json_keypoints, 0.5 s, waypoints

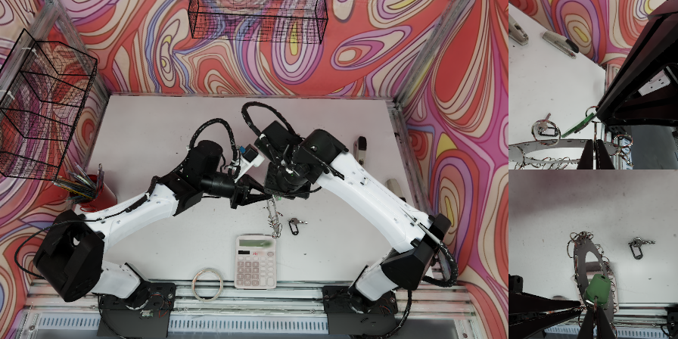R 219 -72 239, 19 15 -97, -16 -97 -18, 2. L 217 -39 218, -7 -95 -30, -80 -12 58, 1. Camera -123 -5 932, 50 0 -87, 1 -100 1
{"right": {"points": [196.7, -89.7, 355.9, 220.7, -61.1, 241.3, 217.2, -82.4, 237.4]}, "left": {"points": [224.9, 74.9, 253.2, 208.1, -40.7, 223.9, 225.3, -38.0, 211.4]}}

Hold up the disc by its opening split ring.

{"right": {"points": [193.9, -88.3, 354.5, 218.1, -58.9, 240.3, 215.1, -78.3, 236.4]}, "left": {"points": [244.8, 76.7, 242.6, 223.8, -39.7, 219.6, 239.7, -38.4, 207.6]}}
